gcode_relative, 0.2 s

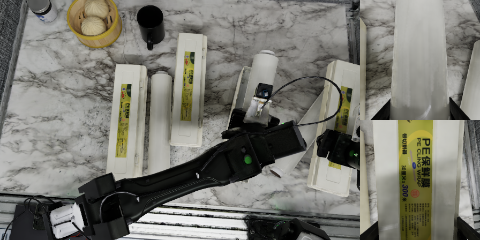R 241 -383 153, 33 -7 -94, -22 -98 0, 83. L 304 -179 144, 65 -23 -73, -19 -97 13, 62. Camera 143 -1 780, 21 2 -98, 7 -100 0

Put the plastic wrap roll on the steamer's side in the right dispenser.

T1 G91 G1 X0.0 Y0.0 Z0.0 A0.0 B0.0 C0.0 S69.4
T2 G91 G1 X0.4 Y-0.1 Z0.2 A-0.2 B-0.3 C-0.1 S44.4
